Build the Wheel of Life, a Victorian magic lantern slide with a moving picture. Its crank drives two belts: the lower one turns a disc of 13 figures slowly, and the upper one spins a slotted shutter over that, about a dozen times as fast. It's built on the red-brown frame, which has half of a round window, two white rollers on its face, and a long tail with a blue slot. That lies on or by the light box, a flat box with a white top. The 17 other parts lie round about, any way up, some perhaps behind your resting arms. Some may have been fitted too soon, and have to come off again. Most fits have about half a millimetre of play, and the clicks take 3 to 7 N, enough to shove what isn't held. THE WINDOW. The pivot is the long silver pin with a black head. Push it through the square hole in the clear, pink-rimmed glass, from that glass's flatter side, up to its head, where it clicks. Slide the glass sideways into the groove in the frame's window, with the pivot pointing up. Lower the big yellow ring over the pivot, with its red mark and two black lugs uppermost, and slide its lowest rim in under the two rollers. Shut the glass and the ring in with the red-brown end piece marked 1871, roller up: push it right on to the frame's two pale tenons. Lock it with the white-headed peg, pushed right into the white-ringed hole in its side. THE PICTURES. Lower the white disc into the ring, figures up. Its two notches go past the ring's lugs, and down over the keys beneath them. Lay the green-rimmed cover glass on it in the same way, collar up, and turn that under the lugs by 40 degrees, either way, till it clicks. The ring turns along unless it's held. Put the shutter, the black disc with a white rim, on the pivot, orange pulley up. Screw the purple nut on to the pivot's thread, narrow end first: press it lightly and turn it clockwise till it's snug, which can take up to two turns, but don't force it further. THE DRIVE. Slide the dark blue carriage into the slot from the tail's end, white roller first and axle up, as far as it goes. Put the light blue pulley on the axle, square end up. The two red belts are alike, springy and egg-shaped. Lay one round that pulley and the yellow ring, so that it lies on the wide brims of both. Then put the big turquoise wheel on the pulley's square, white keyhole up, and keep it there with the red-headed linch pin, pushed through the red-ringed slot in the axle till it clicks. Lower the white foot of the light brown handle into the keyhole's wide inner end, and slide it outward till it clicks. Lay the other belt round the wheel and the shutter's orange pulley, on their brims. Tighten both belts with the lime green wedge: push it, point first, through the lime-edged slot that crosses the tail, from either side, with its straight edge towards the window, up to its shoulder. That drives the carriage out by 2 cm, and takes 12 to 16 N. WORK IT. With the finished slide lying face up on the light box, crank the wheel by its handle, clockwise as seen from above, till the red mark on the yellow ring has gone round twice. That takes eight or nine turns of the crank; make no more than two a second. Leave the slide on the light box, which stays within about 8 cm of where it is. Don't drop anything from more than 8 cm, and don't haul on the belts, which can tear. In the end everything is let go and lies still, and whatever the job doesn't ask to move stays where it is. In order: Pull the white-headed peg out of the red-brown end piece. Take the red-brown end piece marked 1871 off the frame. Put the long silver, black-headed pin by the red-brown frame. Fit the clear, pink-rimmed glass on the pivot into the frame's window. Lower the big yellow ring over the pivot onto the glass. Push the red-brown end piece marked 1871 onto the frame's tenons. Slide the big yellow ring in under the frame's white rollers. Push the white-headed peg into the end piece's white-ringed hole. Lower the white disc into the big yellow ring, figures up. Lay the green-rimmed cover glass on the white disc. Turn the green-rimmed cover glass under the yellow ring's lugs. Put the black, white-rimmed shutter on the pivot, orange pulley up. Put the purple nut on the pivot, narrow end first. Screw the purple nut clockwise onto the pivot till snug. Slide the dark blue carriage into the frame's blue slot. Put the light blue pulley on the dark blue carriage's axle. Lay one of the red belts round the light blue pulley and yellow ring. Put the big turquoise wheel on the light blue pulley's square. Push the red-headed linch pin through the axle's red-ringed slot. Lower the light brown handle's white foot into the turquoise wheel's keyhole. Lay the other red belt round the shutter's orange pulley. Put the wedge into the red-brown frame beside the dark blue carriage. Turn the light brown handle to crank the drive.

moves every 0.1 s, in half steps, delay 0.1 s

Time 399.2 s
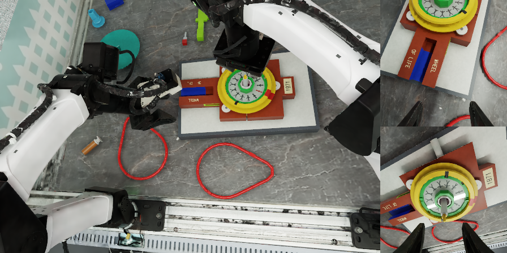C569 R504645329501600501591499460048 L457655315560578518528500404058

R505500492 L473474510525492456500
R505500490 L490474505524498466500
R505500492 L494474506526500470500
R507500491 L494474506526500472500
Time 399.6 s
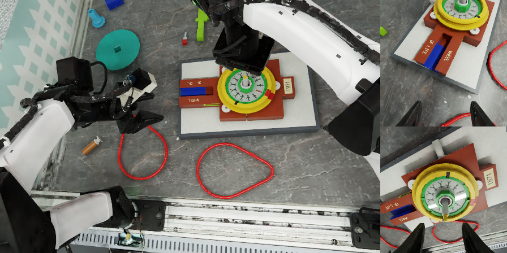C569 R504645329501600501591499460048 L451655316568568527538499408058

R507500491 L490478505524498472500
R507500491 L494478504523500478500
R507500491 L502478502521502481500
R507500491 L502482502521502483500
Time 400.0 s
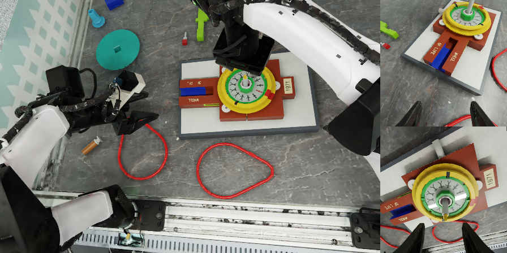C569 R504645329501600501592499460048 L447654317572560534543500410058

R507500491 L498484500519500483500
R507500491 L496484502519500483500
R507500491 L496484502519502483500
R507500491 L500486500519502483500
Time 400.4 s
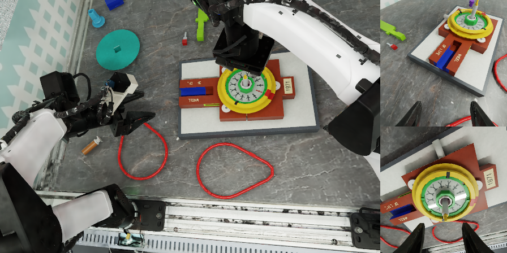C569 R504645329501600501592499460048 L444654318573555540548500412058

R507500491 L506486498517504487500
R507500491 L512486495515506489500
R507500491 L514484497514508493500
R507500491 L512486497514508493500
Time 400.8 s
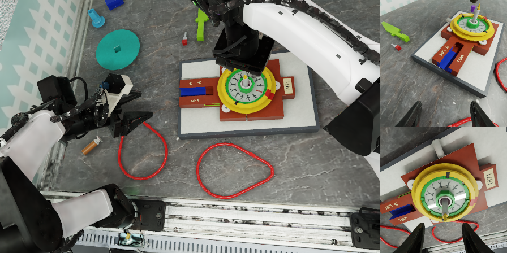C569 R504645329501600501592499460048 L444654318575552542549500413058

R506498494 L512486497514506493500
R506496494 L512486497512506493500
R504494496 L510488497510506495500
R504494496 L506490500508504497500
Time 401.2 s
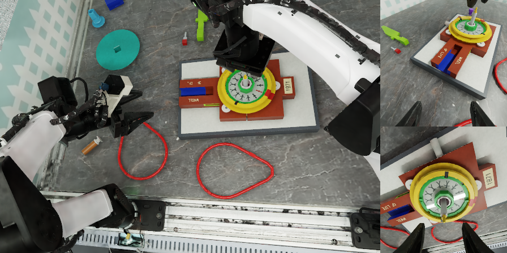C569 R504646329502600500592498460048 L445653318577549542547501412058

R504494496 L504492500506502500500
R504494494 L502496500
R506496494
R506498494
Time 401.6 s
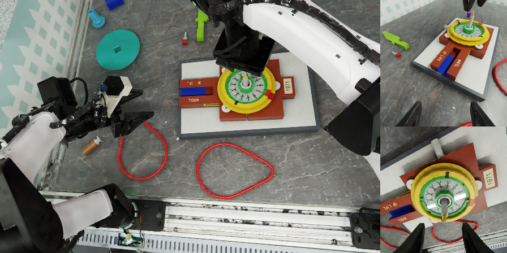C569 R504646329502600501592499460048 L445652318577547542546503412058

R506498494
R506498494
R506498494
R506498494
R506498494
R506498494
R506498494
R506498494
R506498494
R508500493
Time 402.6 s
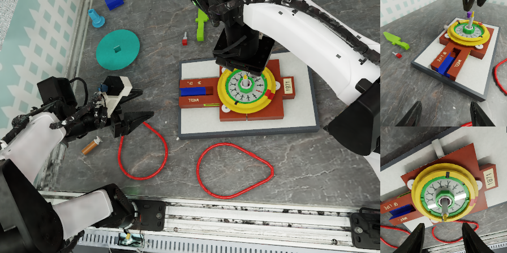C569 R504645329501600501592499460048 L445652318577547542546504412058

R507500491
R507502491
R507502491
R514476493496494498500
R522454493502488504500
R519456491502488502500
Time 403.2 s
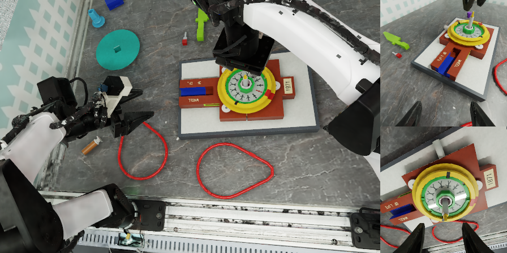C569 R504645329501600502592500462048 L445652318577547542547503412058

R519460489502492502500
R517468489
R515480489
R515484489
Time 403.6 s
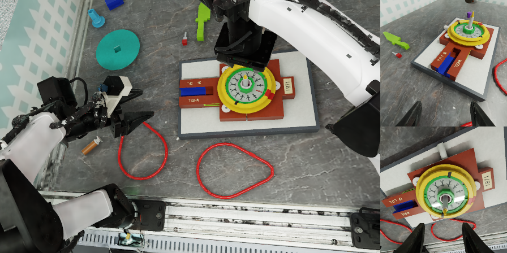C569 R504641329499600504594502465048 L445652318577547542547503412058

R515484489
R515486489
R515486489
R513490487
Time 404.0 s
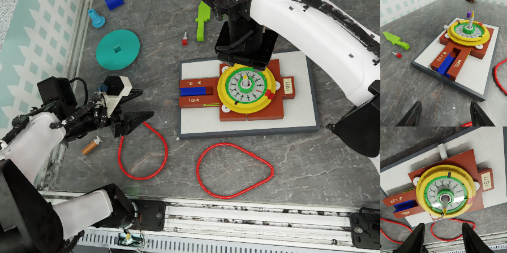C569 R505640330498600505594504465048 L445652318577547542547503412058

R511496487494500496500
R509502487494500494500
R509504487494500494500
R511506485492500495500
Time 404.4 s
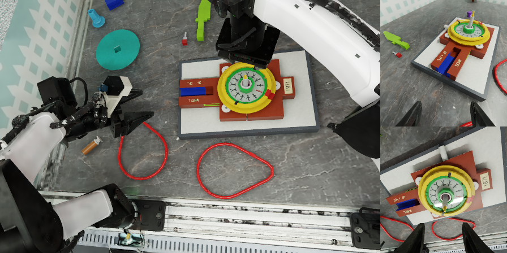C569 R505638330497600506594505465048 L445652318577548542547503412058

R511508485492500495500
R511508485492500495500
R511508485492500495500
R511508485492500495500
R511508485492500495500
R511508485492500495500
R511508485492502495500
R511506487494502494500
R511506487493500492500
R511506487494500494500
R511506487494500494500
R511506487494500494500
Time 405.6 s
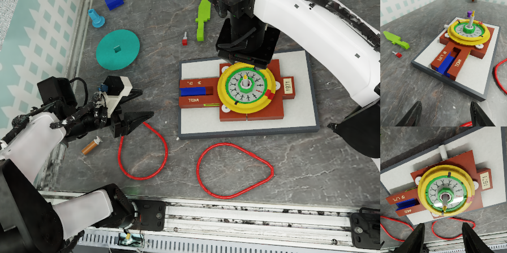C569 R505639329497600505594504465048 L445652318577548542547503412058

R509502489496500494500
R507500489496500496500
R509500489496500496500
R533502508502492500500
R556506526508484503500
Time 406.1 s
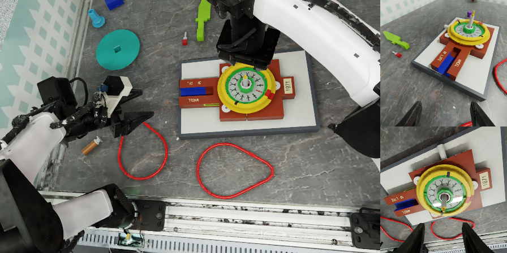C569 R506640328499600503594502466048 L445652318577548542547503412058

R575500537510484505500
R562484560523484516500
R545482571532484522500
R509488572534484524500
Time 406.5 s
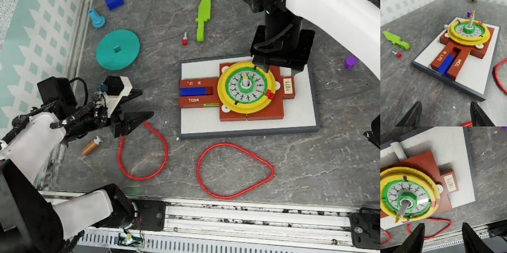C569 R526642325507599492595491470048 L445652318577548542547503412058

R505494580536486524500
R512498585536488522500
R532502584535490520500
R516494583537492520500
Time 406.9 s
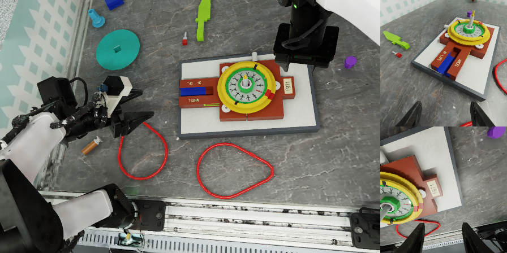C569 R536644326506599491596492473048 L445652318577548542547503412058

R518492585539490519500
R522494589539490519500
R538498590539490517500
R553498595539492515500
